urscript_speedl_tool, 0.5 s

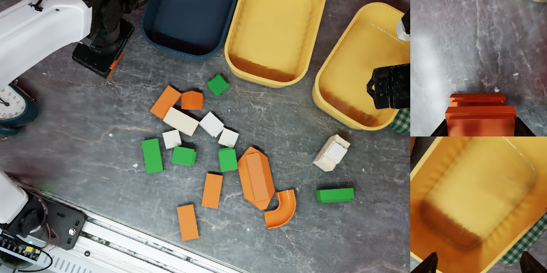R 344 625 186, 0 96 27, 99 -4 14, 79. L -181 701 268, -19 98 9, 46 1 89, 62. Camera 743, 2 99 15, 100 -2 0

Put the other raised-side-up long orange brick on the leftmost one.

speedl(in_tool([0.000, 0.000, 0.000, 0.00, 0.00, 0.00]), a=5) # right
rq_move(42) # right
speedl(in_tool([-0.004, -0.005, 0.010, 0.00, 0.00, 0.00]), a=5) # left
rq_move(196) # left
